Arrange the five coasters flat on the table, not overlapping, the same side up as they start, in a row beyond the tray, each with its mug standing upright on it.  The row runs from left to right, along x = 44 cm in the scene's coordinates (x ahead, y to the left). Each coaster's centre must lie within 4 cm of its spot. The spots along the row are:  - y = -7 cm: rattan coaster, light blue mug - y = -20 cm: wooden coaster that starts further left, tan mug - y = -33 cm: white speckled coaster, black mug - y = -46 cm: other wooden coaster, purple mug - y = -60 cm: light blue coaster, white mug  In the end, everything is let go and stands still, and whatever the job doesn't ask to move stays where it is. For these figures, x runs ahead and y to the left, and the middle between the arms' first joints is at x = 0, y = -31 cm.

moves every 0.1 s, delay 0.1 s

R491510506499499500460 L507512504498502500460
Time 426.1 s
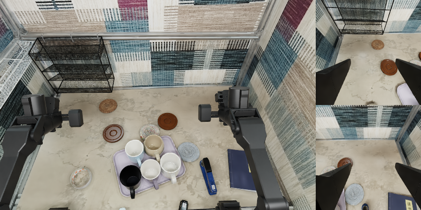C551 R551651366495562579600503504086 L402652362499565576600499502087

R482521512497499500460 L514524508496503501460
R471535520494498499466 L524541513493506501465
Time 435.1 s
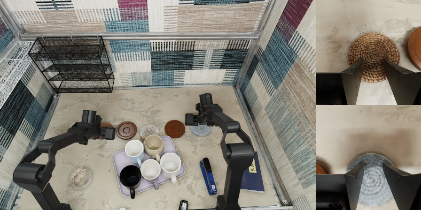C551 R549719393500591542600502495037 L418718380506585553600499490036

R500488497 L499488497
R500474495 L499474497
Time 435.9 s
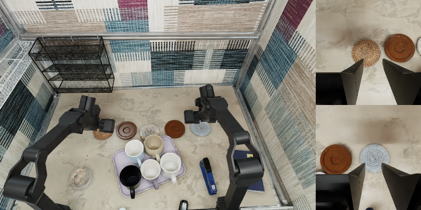C551 R543695379498592538600501503031 L425694373506590544599500488036

R466498441497492500500 L548494456492502501500
R465499442497492500500 L550498455492502502500
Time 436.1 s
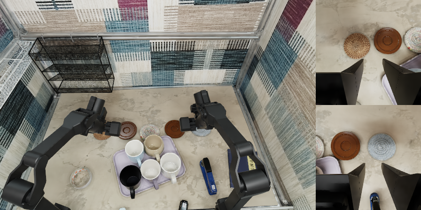C551 R536694368496593536600501509031 L434691365506592539599500486036

R465500442497493500500 L548501457492502501500
R465500441497493500500 L545501460493502501500
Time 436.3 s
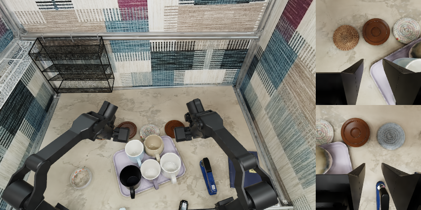C551 R529693356494594534599501514031 L444691356505594534599500484036

R468500445498494500500 L533501470496501501500
R471501449498495500500 L525501478497500501500
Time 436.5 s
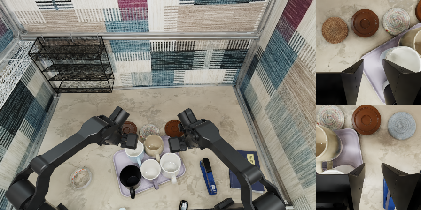C551 R523693344493594532598501519031 L453691348505595530599500483036

R478500462499497500500 L511500490
R484500471 L504500497
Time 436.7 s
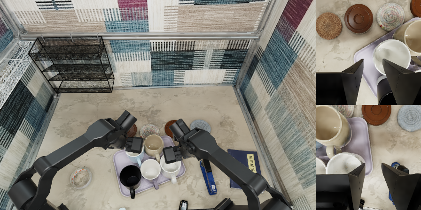C551 R517693334492595531598501522031 L457691345504596528599501483036

R492499486
R497500496
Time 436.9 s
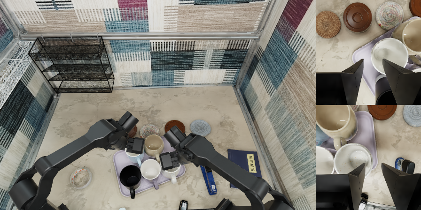C551 R515693329492595531597501523031 L457691344504596528599500484036

hold
hold
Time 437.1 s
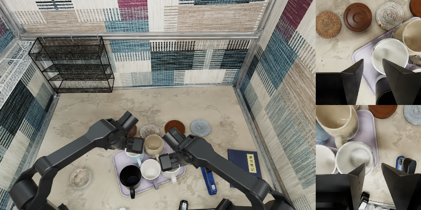C551 R514693329492595531597501522031 L457691344504596528599500484036

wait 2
R499510505 L500510504
R498520509 L502521508
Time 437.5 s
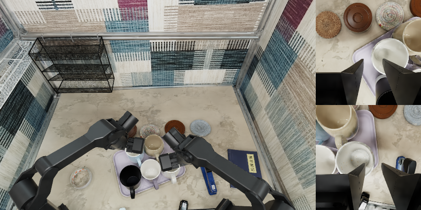C551 R514694329492595531597501522031 L457691345504596528599501484036

R498527510 L502528509
R498529509 L502529508
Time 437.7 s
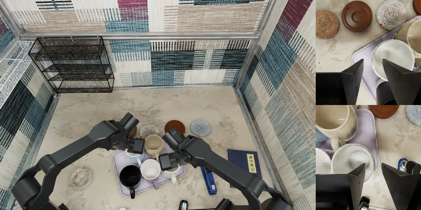C551 R514698331492595531598501522031 L457696346504596528599501484036

R499523507 L502522506
R499517505 L501516504
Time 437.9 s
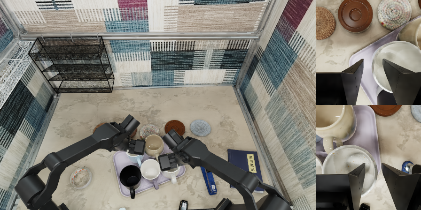C551 R513704333492595531597501522031 L458701348504596528599501484036

R499508502500500500468 L500508501500501500464
R500503500499500500468 L500503500500501500464
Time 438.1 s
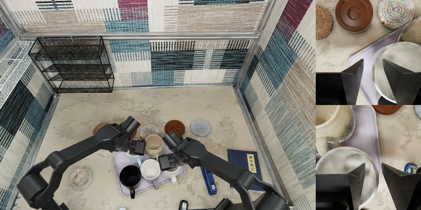C551 R513707334492595531598501522024 L458704348504596528599501483028

R500499500500500501483 L500500500500500500479
R500500500500500500494 L500500500500500500494
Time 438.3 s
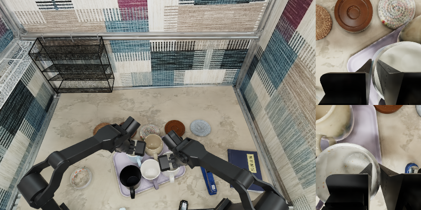C551 R513707334492595530597501522006 L458704348504596528598501483006

R500500500500500500494 L501500500500500500494
R500499500500500500494 L500500500500500500494
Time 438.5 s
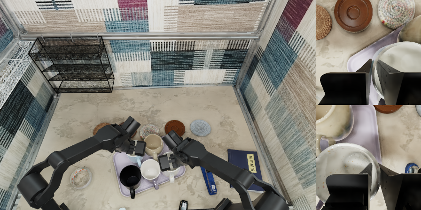C551 R513707334492595530597501522006 L458704348504596528598501483006

R504488505 L500486500
R508477510501500501494 L499474500
R521477523501501501494 L489469507501500499494
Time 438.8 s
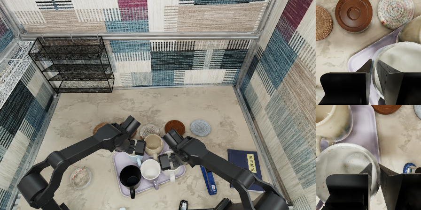C551 R514704335492595530598501522006 L458702348504596527598501483006

R533483533501502500494 L479472513
R541491540500504499494 L463483522501499500494
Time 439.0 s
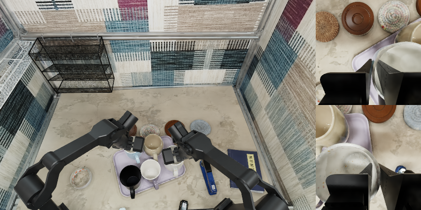C551 R519700340492595531598502521006 L455696350504596528599501483006

R541495542501505500494 L454492528
R542499542500506500494 L449497531501498501494
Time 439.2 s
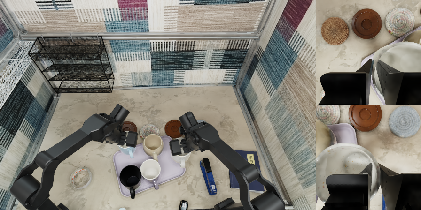C551 R528699348493595531598501518006 L447693355504596528599501484006

R542499543501506500494 L450497531
R542499543501505500494 L450499531501498500494
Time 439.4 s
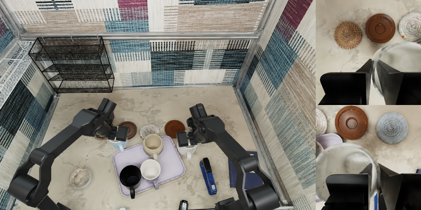C551 R536699357495595531599501513006 L436693361503596528599502485006

R542500543501505500494 L449500531
R538499539500505500494 L454502528501498500494
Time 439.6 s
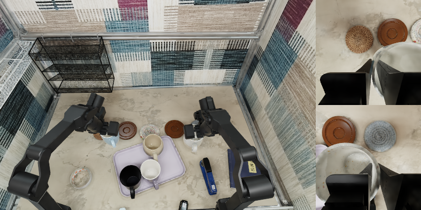C551 R544699366496595531600501510006 L426693367503596528599501487006

R535499536500504500494 L458504526
R526499527500503500494 L470508519
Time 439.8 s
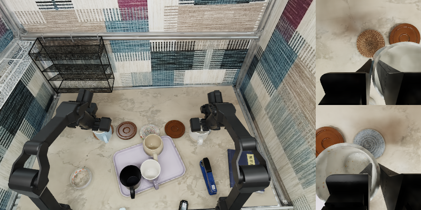C551 R552699374497595532600501506006 L417694372502596529599501488006

R520499520 L479508514
R509499510 L491506507
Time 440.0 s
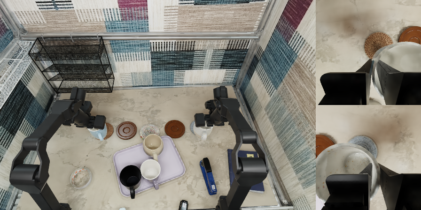C551 R557700379498595531600501504006 L411696376502596529599501488006

R503499504 L497500503
L500498501
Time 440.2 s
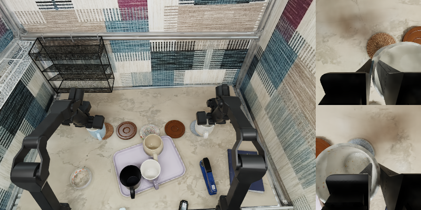C551 R559700380498595531600501504006 L409697377503596528599501488006

hold
L501498500
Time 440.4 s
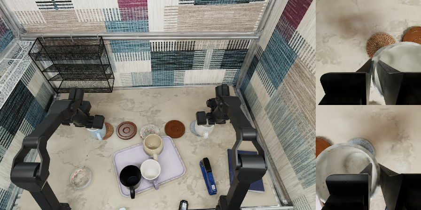C551 R559700381497595531600501504006 L409697377503596529599501488006

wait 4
R500504508 L501503509
R499507516 L502506517
R498510520 L502510521
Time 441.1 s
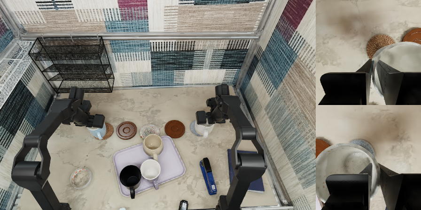C551 R559700382497595531600501504006 L409697379503596529599501488006

R498512519 L502513520
R499512512 L501512513
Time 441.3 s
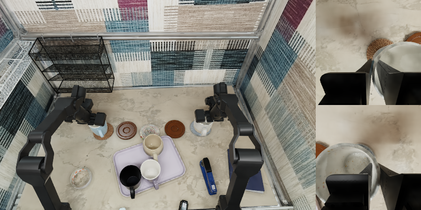C551 R558703386497595531600501505006 L410700383503596529599501488006

R500511506 L501511507
R500507502500500500528 L500507502500499501528
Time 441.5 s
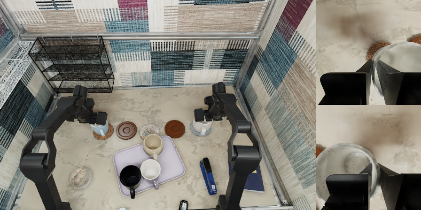C551 R558705389497595531600501505006 L410702385503596529599501488006

R500503500500500500528 L500503500500499501528
R500501500500500500523 L501500500500500500524
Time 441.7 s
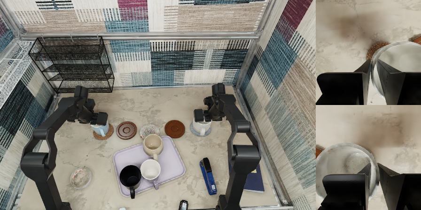C551 R558706389497595532600501505021 L410703386503596529599501488021

R500502499
R500502499
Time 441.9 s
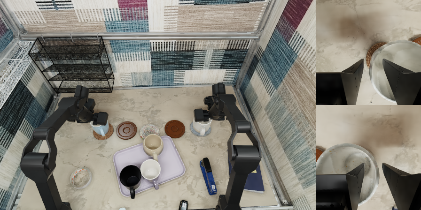C551 R558705389497595532600501505034 L410703386502596529599501488036

hold
L499502499
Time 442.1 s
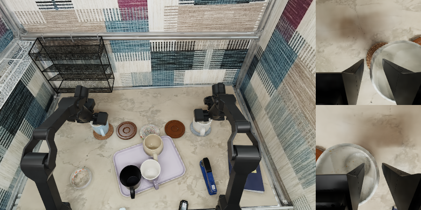C551 R558706389497595532600501505034 L410703386502596529599501488035

hold
R500502499 L501487499
R501503499 L501472498
R500502499 L511461494500502500500
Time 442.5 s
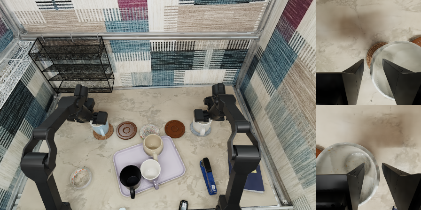C551 R558706389497595532600502505034 L410700385502596529599501488035

L521457491500505500500
L540466485500510501500
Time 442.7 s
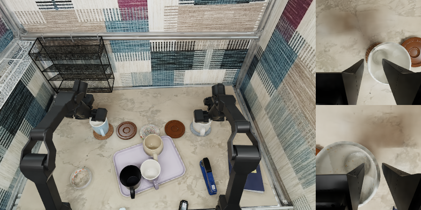C551 R558707389497595531600502505034 L413692384503596528599501486035

L551477481500513501500
L561490478500517501500
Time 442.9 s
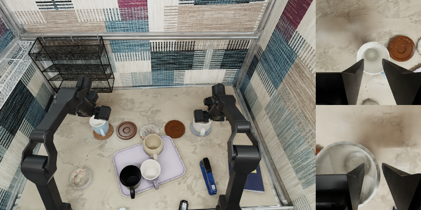C551 R558707389497595531600502505034 L422685381505596528598502478035

L562495478501518501500
L563499477501519501500
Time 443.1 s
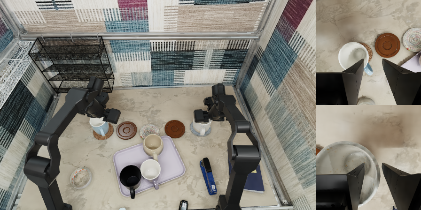C551 R558707389497595531600502505034 L434683377507596528594502467035

L563500477501519501500
L562505477501519501500
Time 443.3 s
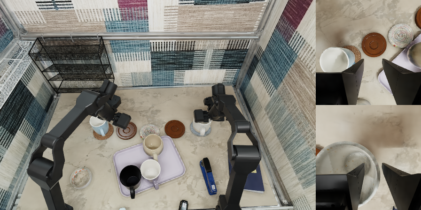C551 R558707389497595532600502505034 L447683372510596527589503455035

L562510478501518501500
L556517480500516501500
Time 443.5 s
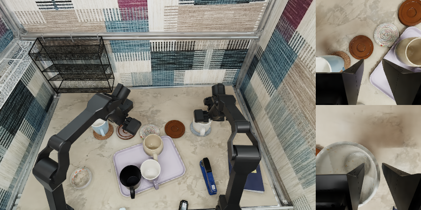C551 R558707389497595532600502505034 L459685368513596526582504444035

L551521482500514501500
L536521489500509501500
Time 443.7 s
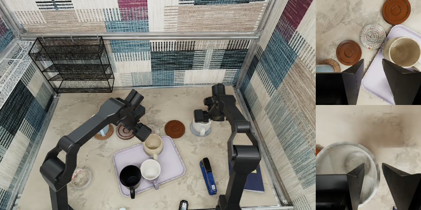C551 R558707389497595532600502505034 L471688364515596524576504435035

L525519492501506501500
L511510497
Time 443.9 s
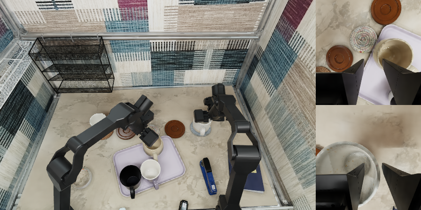C551 R558707389497595532600502505034 L477693361516596524571505430035

L503503499
hold
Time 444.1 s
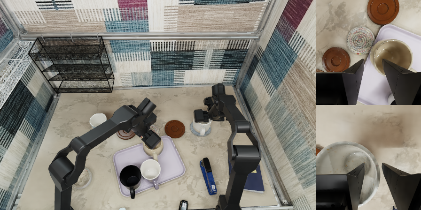C551 R558707389497595532600502505034 L479695361516596524570506429035

hold
hold
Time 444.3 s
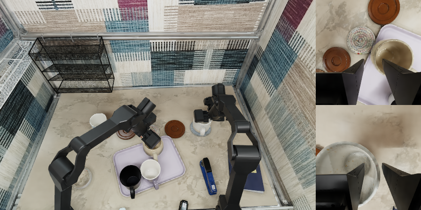C551 R558707389497595532600502505034 L479695361516596524571506429035

hold
L503511503
L505521507
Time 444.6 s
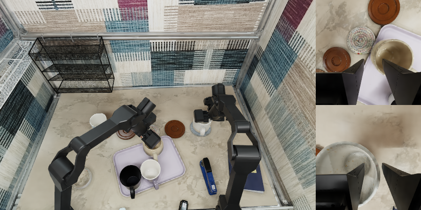C551 R558707389497595532600502505034 L479695361516596524571506429035

L506528508
L506528507
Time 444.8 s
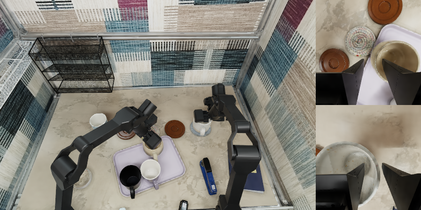C551 R558707389497595532600502505034 L480700363516596524571506429035

L505523505
L504516503
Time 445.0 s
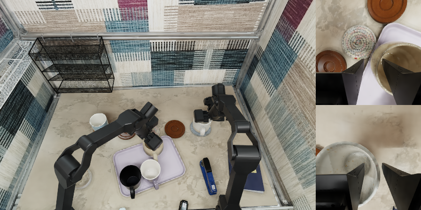C551 R558707389497595532600502505034 L481705364516596524571506429035

L501508502500500499465
L500503501500499500465
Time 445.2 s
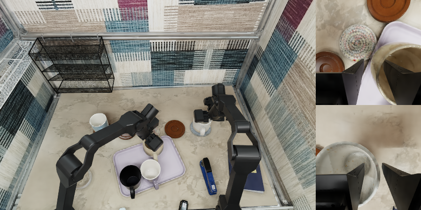C551 R558707389497595532600502505034 L482708364516596524571506429027

L500500500500500500481
L500500500500500500491
